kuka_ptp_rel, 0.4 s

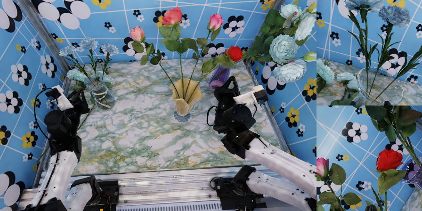R joints 39 57 33 40 59 43, 309 -246 340, 92 -37 14, -9 -54 -84, 0. L joints 11 56 25 30 12 -19, 352 340 259, 100 -1 -1, 0 -94 33, 28. Camera -88 29 827, 53 -1 -85, -5 -100 -2

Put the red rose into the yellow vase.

R: PTP_REL {A1 0.06, A2 -0.27, A3 0.04, A4 -0.43, A5 -0.10, A6 0.00}
L: GRIP(28.4)
